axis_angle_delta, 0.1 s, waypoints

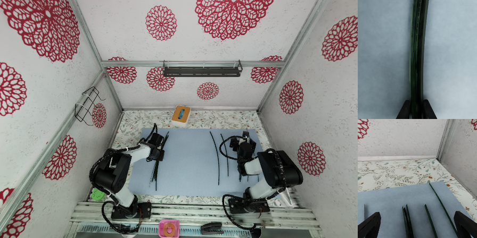R 351 -357 100, 90 -34 -26, -33 -94 10, 93. L 299 182 18, 31 -8 -95, -25 -97 0, 18. Camera -155 46 901, 66 -1 -75, -4 -100 -2

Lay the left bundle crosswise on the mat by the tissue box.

right position: 0.0 0.0 0.0
left position: 0.0 -0.1 0.0; rotation: 0.09 -0.41 0.91 1.3; gripper: 0.9
